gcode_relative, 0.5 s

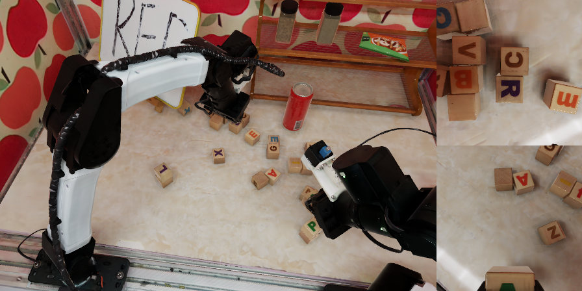R 150 -160 155, 46 34 -82, 61 -79 1, 30. L 395 27 100, 30 -16 -94, -45 -89 1, 45. Camera -118 -8 695, 57 7 -82, 12 -99 0

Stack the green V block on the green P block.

T1 G91 G1 X-25.7 Y-26.6 Z0.7 A1.8 B-1.9 C2.9 S18.0
T2 G91 G1 X2.1 Y-0.5 Z-13.9 A0.7 B0.6 C-0.5 S45.8
